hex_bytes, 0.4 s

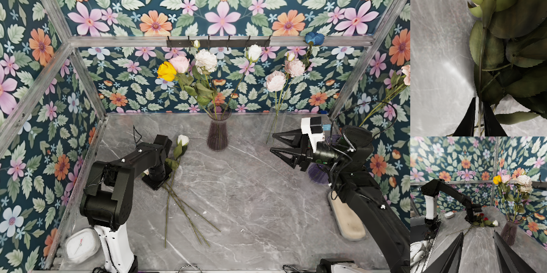R 197 534 412, -95 1 31, 31 2 95, 50. L -188 866 465, -10 99 8, 60 0 80, 13. Camera 886, 0 77 63, 100 0 0

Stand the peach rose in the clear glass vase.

80080080080080080078B8037FB7FC7F8807800FFF
